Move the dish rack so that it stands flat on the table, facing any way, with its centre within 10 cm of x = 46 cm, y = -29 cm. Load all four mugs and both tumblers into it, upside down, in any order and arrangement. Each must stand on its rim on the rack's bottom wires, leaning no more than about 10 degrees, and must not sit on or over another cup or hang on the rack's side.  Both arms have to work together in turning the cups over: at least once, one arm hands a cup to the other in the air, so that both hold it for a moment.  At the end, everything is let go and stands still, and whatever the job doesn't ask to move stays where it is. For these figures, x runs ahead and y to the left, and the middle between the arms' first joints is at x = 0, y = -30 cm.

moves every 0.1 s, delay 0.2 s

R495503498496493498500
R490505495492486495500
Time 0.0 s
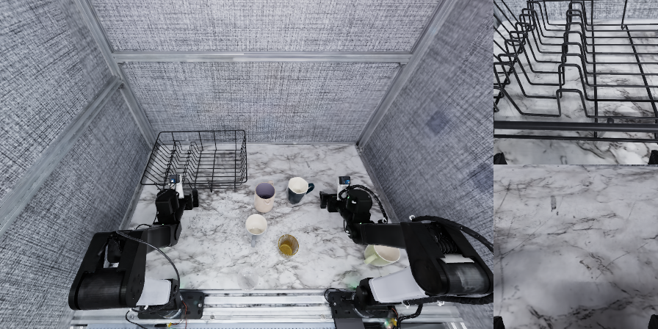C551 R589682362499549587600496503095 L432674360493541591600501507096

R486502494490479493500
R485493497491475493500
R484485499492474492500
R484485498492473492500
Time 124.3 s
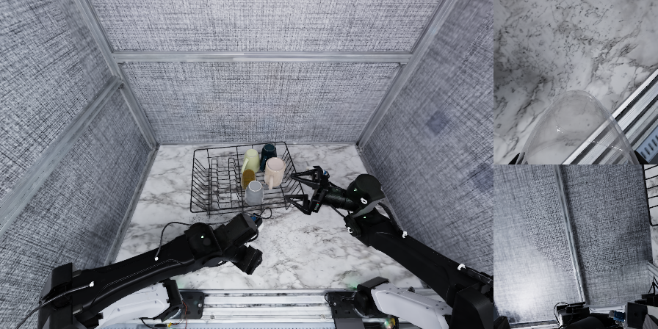C551 R529625331403498524494598483088 L503665296549586514574467442068

L522450533512506464490
L521447533513506464490
L519444533514506464490
L517442532513506464490
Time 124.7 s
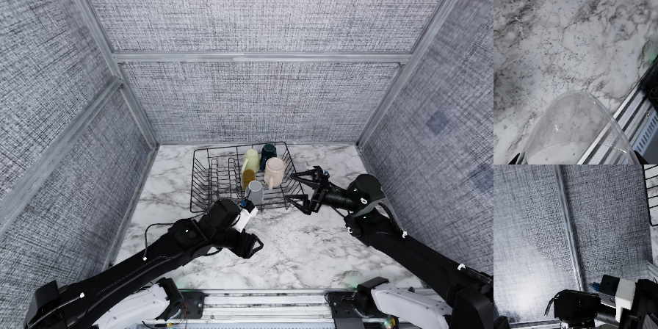C551 R529625331403498524494598483088 L504659305569570517565449444068

L515441531513506464490
L512438531512506464490
L510437531511505465490
L507434531510505467490
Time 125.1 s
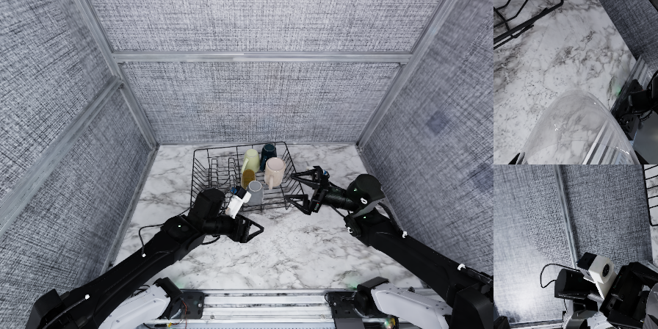C551 R529625331403498524494598483088 L505651314585549520551435444068

L504432529510504469490
L503439522511505474490
L501444520510504478490
L500448519510503481490
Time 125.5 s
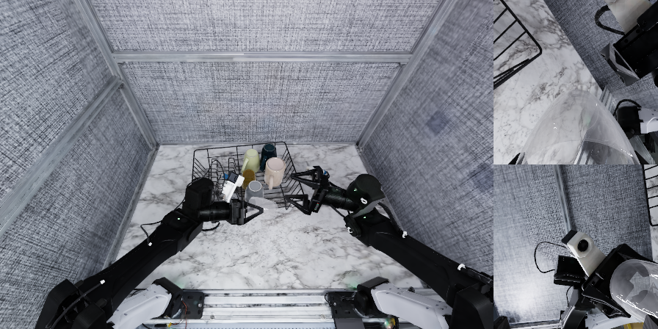C551 R529625331403498524494598483088 L506641324594526522534423447068

L498452520509501484490
L498454519510500486490
L498455515512500488490
L498456514513501489490
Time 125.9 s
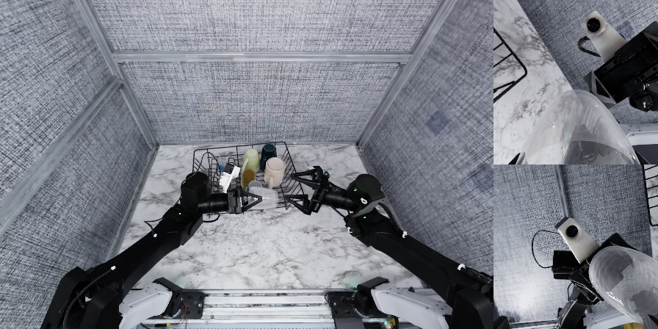C551 R529625331403498524494598483088 L506635329597515522524416451068

L498459513513501490490
L497461513513500491490
L497462512512500492490
L497462512513500492490
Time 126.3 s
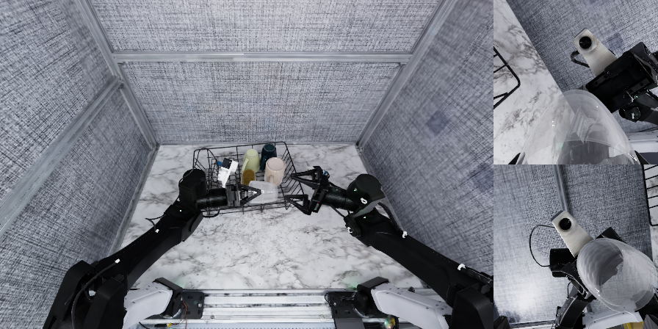C551 R529625331403498524494598483088 L505632332597509523519414453068

L497462512513500492490
L497465510513500493490
L498468508513500494490
L498468506514501495490
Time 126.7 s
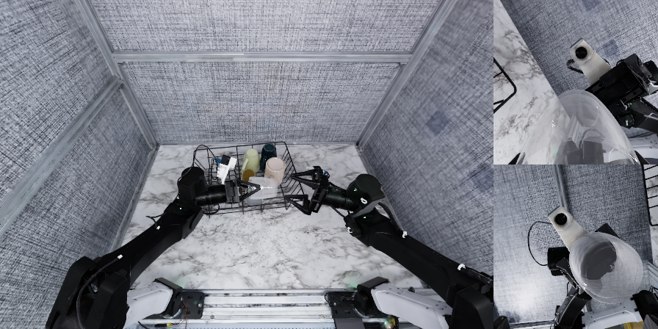C551 R529625331403498524494598483088 L505630334597506524517413454068

L498469506514501495490
L498470506514501496490
L498471506514500496490
L499474505513500496490
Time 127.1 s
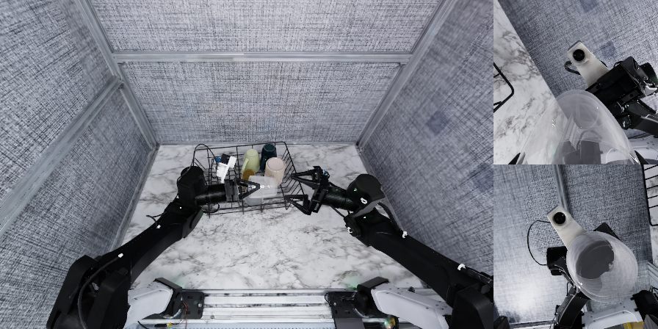C551 R529625331403498524494598483088 L505629334597505523515413454068

L499482502510500497490
L500489501507500498490
L500495501504500499490
L500497501
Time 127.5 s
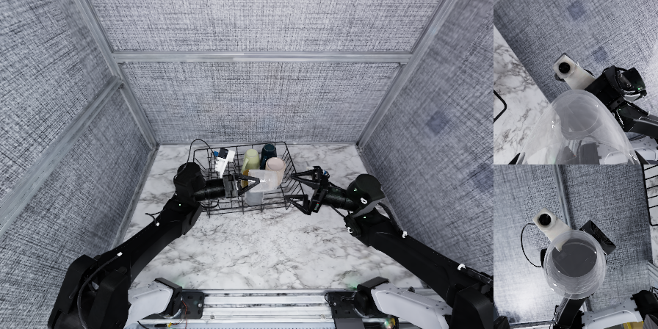C551 R529625331403498524494598483088 L504623336597500523512416447068

hold
hold
hold
hold
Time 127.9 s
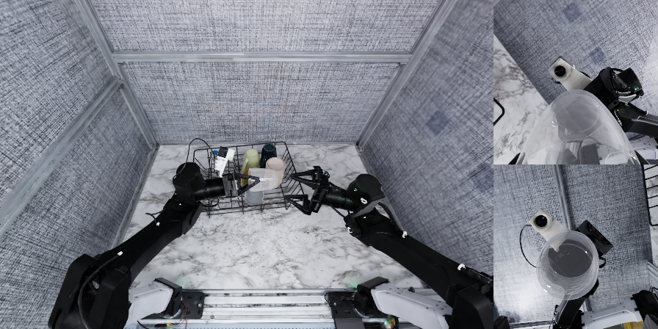C551 R529625331403498524494598483088 L505621336597498523512418444068

hold
R491495510500502500500
R482489519501505500500
R472487522501505500500
R467484524503505501500
R467485520503504501500
R468488517503503501500
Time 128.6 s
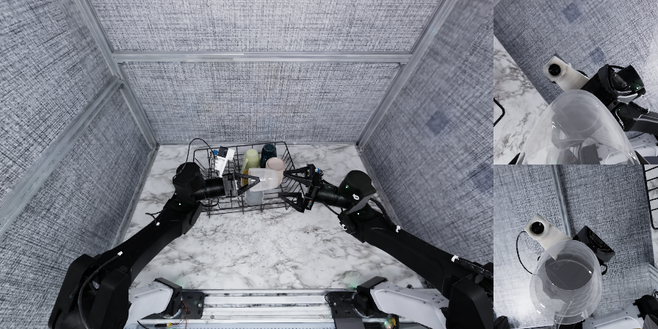C551 R523624333403500525495598481088 L505621336597498523512418444068

R474488513503502502500
R480489511503501502500
R489492506502501501500
R495494502502500501500
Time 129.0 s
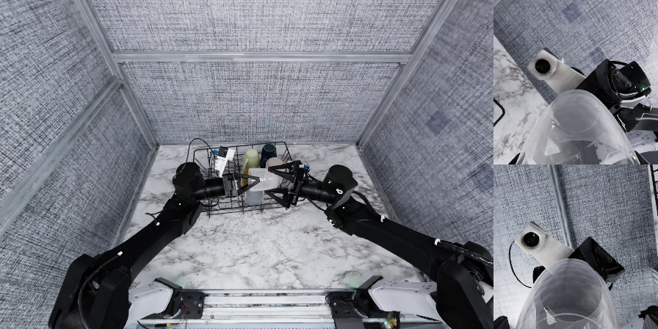C551 R513624336403501525496598481088 L505621336597498523512418444068

R498492501503500502460
R499492502503500502460
R499495502501500501460
R498496501501499500460 L499497500
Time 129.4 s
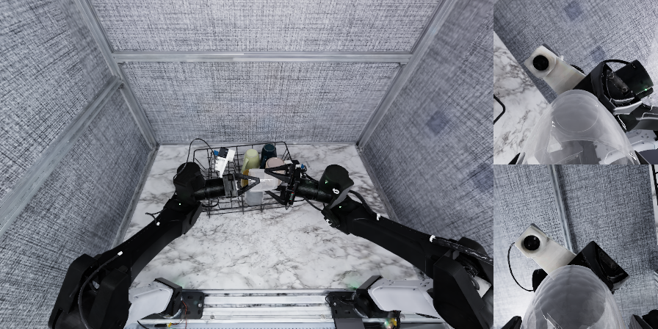C551 R511624337403500526495598482067 L505622336598499522512417445068

R498497501501499500460 L500497500
R498497500501499500460 L500497500
R498497501 L499497500
R498497501 L499497500
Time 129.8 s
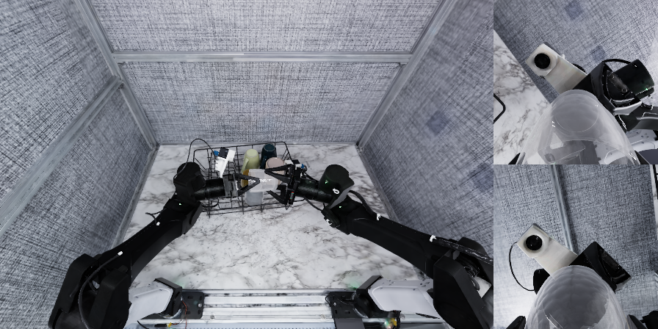C551 R511624337403500526495598482065 L505622336598499522512417445068

R499491499503499502490 L500498499502500500524
R499485498505498503490 L500499497501501500524
R509490500504499502490 L492500492500503500521
R518494504505500500490 L484504487498505501500
R520503510506501495490 L471506485497504501500
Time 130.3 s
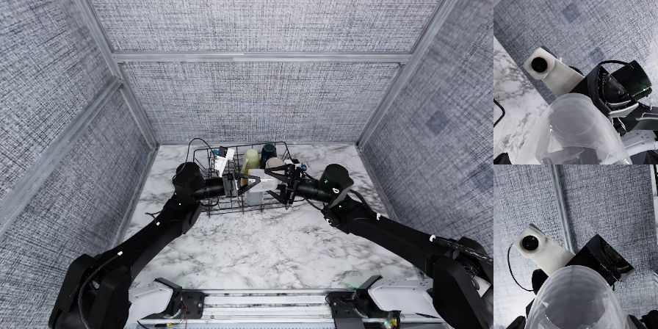C551 R511623337403500525495598482065 L504621336597498523511419443090

R519511515506502489490 L464511482496503502500
R513512511506501488490 L468517482493504502500
R514515513508500484490 L471520484491504502505
R518521518510501480490 L472522486490504501505
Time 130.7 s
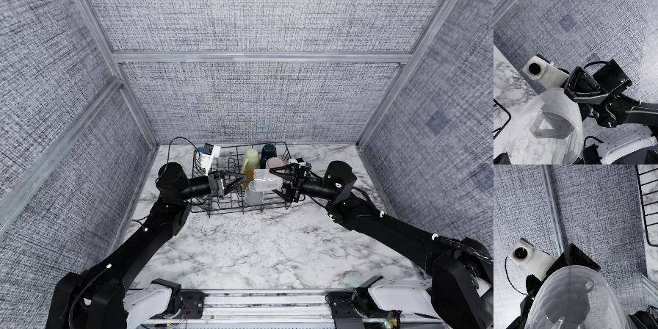C551 R516627340404506526502599483065 L494616335597495526512423438090

R522525523511501476490 L481523489489504501500
R524527524510501474490 L492521489489504501500
R524526522510501472490 L502519490489505500500
R525524520510501471490 L504519491489505500500
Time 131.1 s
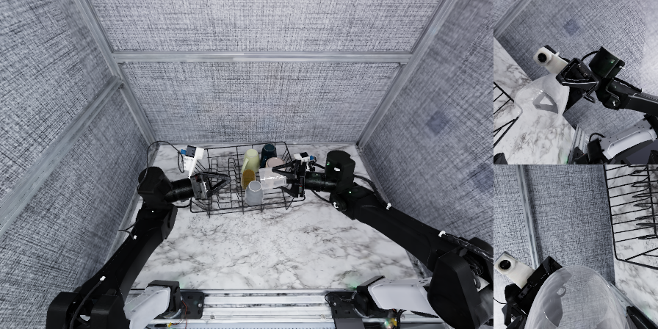C551 R521632346407522528521597491065 L484617334596495528514424437095

R524523517509500470490 L503521493488504500500
R524523516507499470490 L503521494488504500500
R521524513506498470490 L503518496489503500500
R519524510505498470490 L502512498492502500500
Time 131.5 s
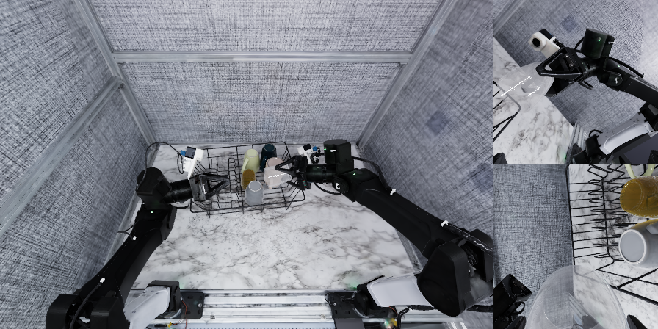C551 R527637353416544531546589499065 L484618332597495526513423438095

R518525508503498470490 L502507499494501500500
R518523507503498470490 L502505499496501500500
R516523506502498470490 L501503500
R515524505502498470490
